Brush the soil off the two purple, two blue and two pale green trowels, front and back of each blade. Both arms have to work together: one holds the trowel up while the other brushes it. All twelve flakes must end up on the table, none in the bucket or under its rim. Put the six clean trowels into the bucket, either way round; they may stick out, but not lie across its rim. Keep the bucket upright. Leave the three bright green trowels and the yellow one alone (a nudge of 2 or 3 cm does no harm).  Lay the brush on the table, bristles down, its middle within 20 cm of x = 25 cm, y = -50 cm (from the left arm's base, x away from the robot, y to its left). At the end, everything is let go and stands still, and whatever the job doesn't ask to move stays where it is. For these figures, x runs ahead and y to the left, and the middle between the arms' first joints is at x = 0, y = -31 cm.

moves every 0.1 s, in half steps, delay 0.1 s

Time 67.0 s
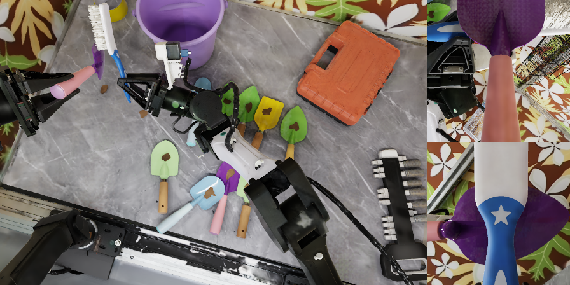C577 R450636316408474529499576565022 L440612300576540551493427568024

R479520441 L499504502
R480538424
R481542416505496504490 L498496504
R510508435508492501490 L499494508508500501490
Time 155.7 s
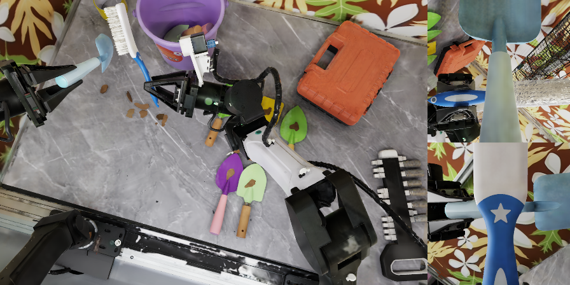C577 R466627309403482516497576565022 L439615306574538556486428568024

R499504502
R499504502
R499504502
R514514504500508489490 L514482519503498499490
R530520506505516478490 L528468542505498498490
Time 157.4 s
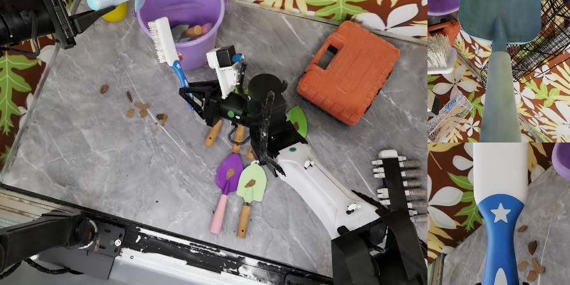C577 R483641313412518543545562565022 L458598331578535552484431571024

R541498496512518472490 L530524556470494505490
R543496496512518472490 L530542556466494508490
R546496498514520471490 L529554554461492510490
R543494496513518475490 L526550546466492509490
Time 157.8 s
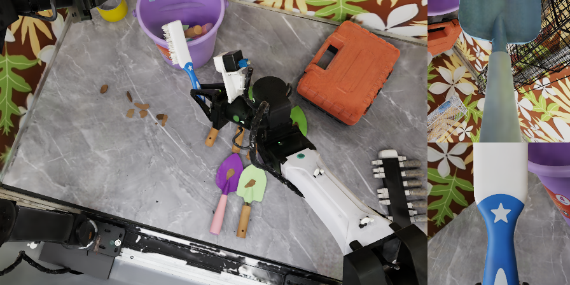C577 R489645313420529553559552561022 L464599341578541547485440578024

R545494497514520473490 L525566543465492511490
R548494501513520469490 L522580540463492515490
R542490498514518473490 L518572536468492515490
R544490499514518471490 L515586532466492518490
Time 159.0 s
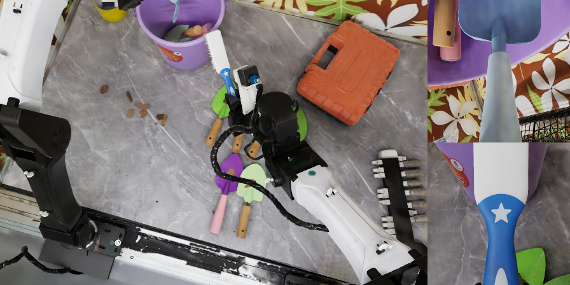C577 R510656316457549576590513542022 L475626360569566532489467594024

R523478497511510483490 L496594509481494525490
R509472495510504491490 L495594507481494525490
R499468493508500497490 L494584504484496523490
R495468491506498500490 L495574502487496521490
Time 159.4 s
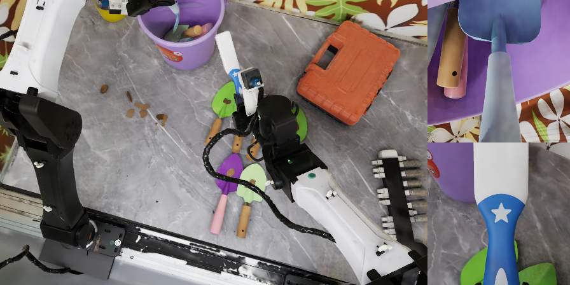C577 R514657317467551579593503537022 L476636362563572528489472595024

R493466491506498500490 L493556497489498517519
R491466490506498502490 L491540492490498513519
R492470492506498502490 L491536492491498511517
R496484494 L491538492490498513500
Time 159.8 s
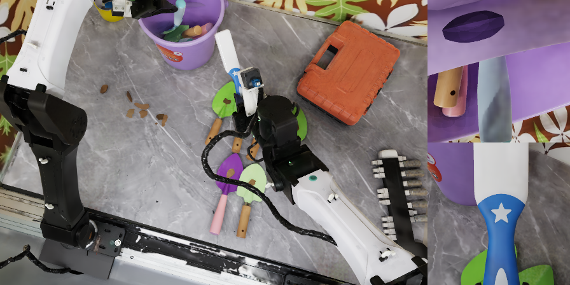C577 R514654316467549580593502537022 L476640363561574528490473596041

L491538492490498513500
R501506498 L491538490491498511500
R500504500 L501514468493506517505
L511488448500512522505
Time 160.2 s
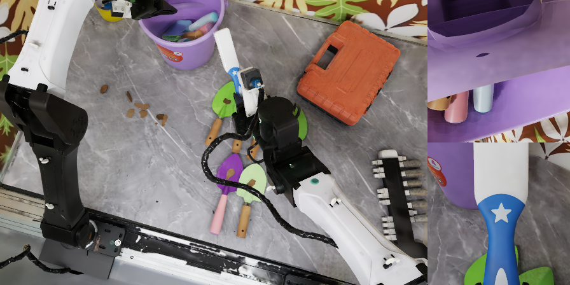C577 R514653315466548581593502537022 L475642363558577527490474596042

L514470447503514519500
L518454438509518519500
L513436429515520521500
L506430435516516518500
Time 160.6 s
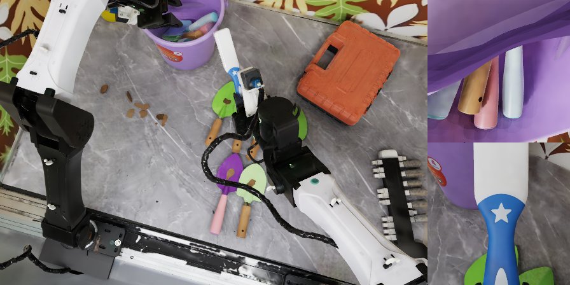C577 R514653315466548581593502537022 L479643356552583521501475597046

L508430425520520519500
L510442420518522523500
L505460431517518522500
L511466429519520521500
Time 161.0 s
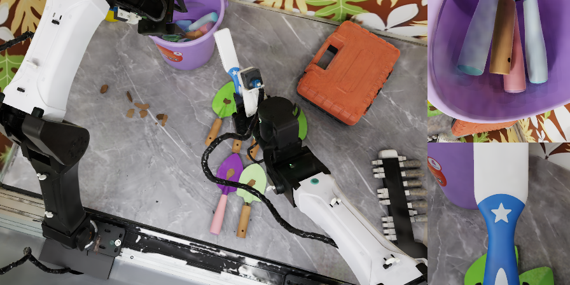C577 R514653315466548581593502537022 L483635345547586522515468594046

L509474421520522524500
L505472437522518520500
L511470437529520519500
L511476437531520520500
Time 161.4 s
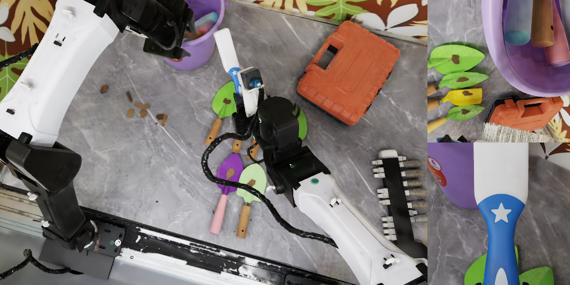C577 R514653315466548581593502537022 L487635332540589520530466589046

L507482447527518518500
L514482447530520517500
L512490446532520518500
L505494452526516515500
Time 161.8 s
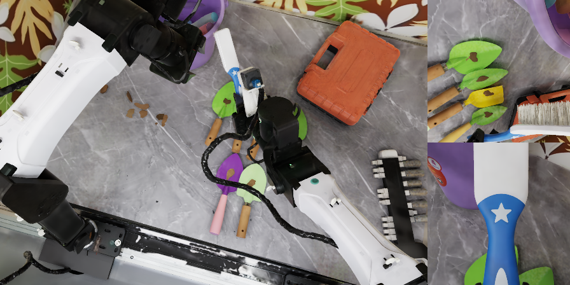C577 R514653315466548581593502537022 L490636321533591524545462581046

L511494448529518514500
L510496450531518515500
L505498457529514514500
L511498453529516514500
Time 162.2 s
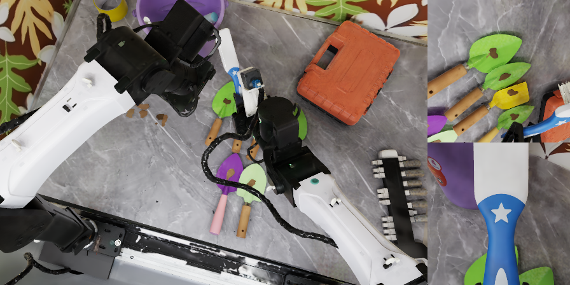C577 R514653315466548581593502537022 L493640310527592528559461571046

L511502455531516513500
L506502461528514512500
L508504456528514512500
L510506456529516512500
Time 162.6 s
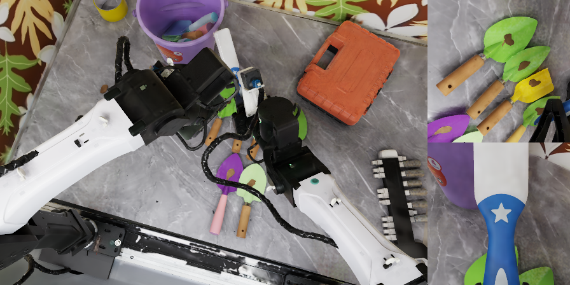C577 R514653315466548581593502537022 L496644299523592533570461560046

L506506461528512512500
L509508458528514512500
L509510458529514512500
L506506466528512512500
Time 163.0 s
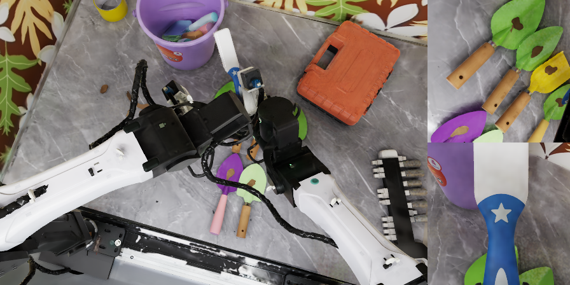C577 R514653315466548581593502537022 L499650290519590539579462548046

L508508460528514512500
L508510460528514510500
L504508465526512511500
L507510457526514511500
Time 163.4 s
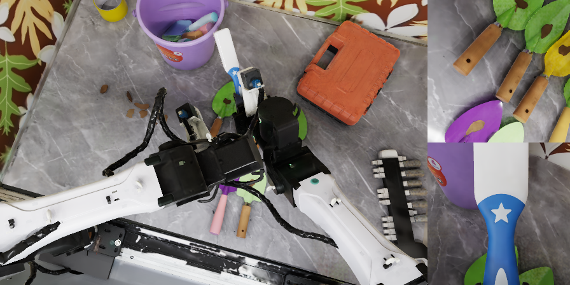C577 R514653315466548581593502537022 L502655280516588545587466535046

L509512458528514512500
L505516463526510511500
L506522459524512515500
L508530460526510515500
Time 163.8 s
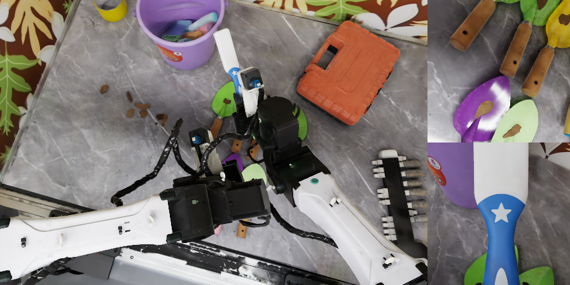C577 R514653315466549581593502537022 L505658270517584551592468521046

L506528466524508515500
L507530457525510517500
L508528456527512518500
L507522464524510515500
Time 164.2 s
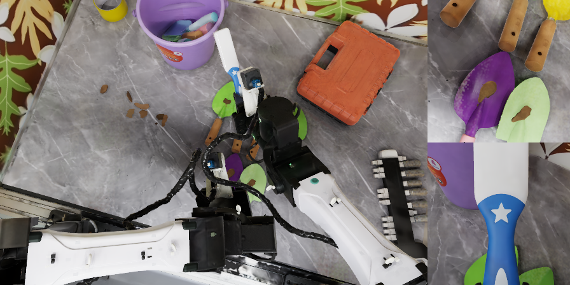C577 R514653315466548581593502537022 L508664261516581556596475509046

L509518458524512515500
L512510457526512515500
L510506465525510513500
L512506455526514515500
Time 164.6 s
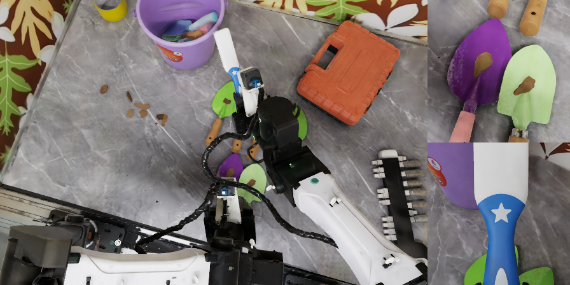C577 R514653316466548581593502537022 L512669251515577561598483497046

L506502461525512517500
L509500463527512518500
L500496480522508514500
L494492489521506513500
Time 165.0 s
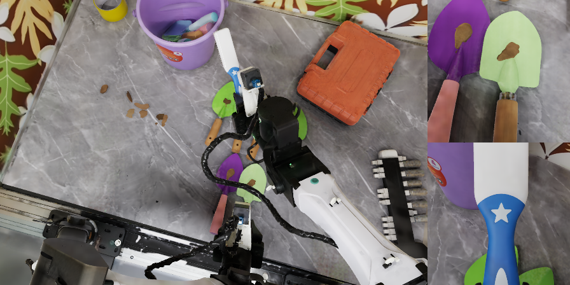C577 R514653316466548581593502537022 L515672241517573566599491486046

L493488495519504510500
L499488491519504510500
L497490488518506510500
L494490493517504511500
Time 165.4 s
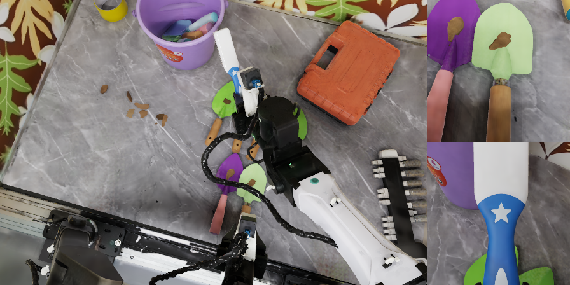C577 R514653316466548581593502537022 L517673237516571569598495481046

L492488499516502509500
L496488500516502509500
L494490500516504509500
L494490500516504509500
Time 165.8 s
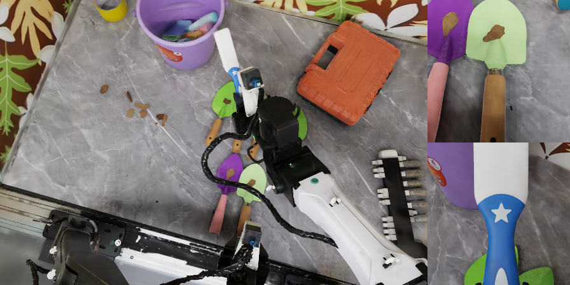C577 R514653316466548581593502537022 L518673234516570570598499478046

L492488503515502506500
L492486509513500505500
L490486513511498505500
L490486513511498505500
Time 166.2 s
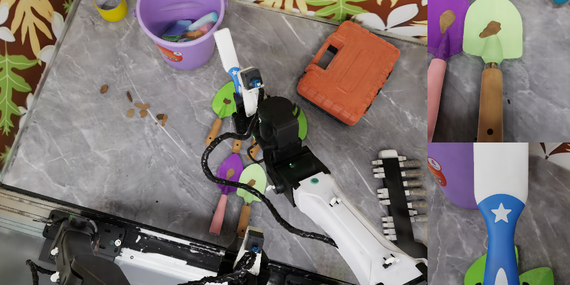C577 R514653316466548581593502537022 L518674232516569571597501476046

L490488513510498502500
L490490513510498502500
L493492512510500502500
L493494510507500503500
